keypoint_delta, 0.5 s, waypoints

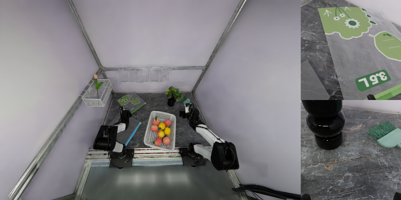R 352 739 472, -5 50 86, 99 -9 10, 91. L -258 794 491, -22 46 86, 90 -24 37, 30. Camera 884, 0 77 64, 100 0 0

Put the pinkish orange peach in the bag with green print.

R438441428472584342423582460 L566485500481505496533543479
